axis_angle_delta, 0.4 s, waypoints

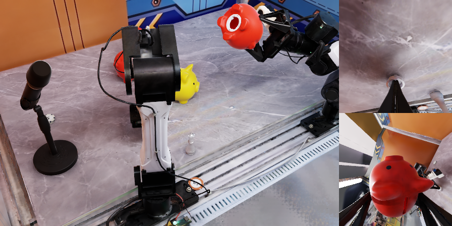R 176 -93 270, 31 89 33, 40 20 -89, 94. L 210 209 18, -3 2 -100, -42 -91 0, 1. Camera -416 520 712, 64 -39 -66, -52 -86 0

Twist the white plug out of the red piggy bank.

right position: 0.0 0.0 0.0; rotation: 0.52 0.57 -0.64 0.5; gripper: 5.3
left position: 0.1 -0.1 -0.5; rotation: -0.61 -0.80 0.00 1.0; gripper: 0.0
